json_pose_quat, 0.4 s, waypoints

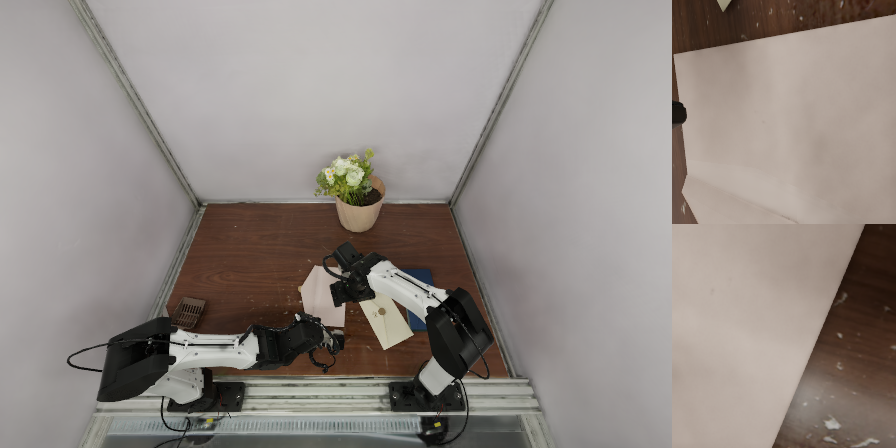R 257 -95 84, 10 17 -98, 27 -95 -13, 80. L 190 3 75, 66 -36 -66, -67 11 -73, 0. Camera -107 -60 903, 63 0 -77, 0 -100 -1
{"right": {"position": [0.257, -0.095, 0.084], "rotation": [0.077, -0.986, -0.132, -0.063], "gripper": 0.080}, "left": {"position": [0.190, 0.003, 0.075], "rotation": [0.169, -0.552, 0.725, -0.375], "gripper": 0.000}}

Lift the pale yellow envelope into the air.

{"right": {"position": [0.237, -0.155, 0.074], "rotation": [0.014, -0.979, -0.189, -0.073]}, "left": {"position": [0.190, 0.009, 0.111], "rotation": [0.151, -0.608, 0.639, -0.447]}}
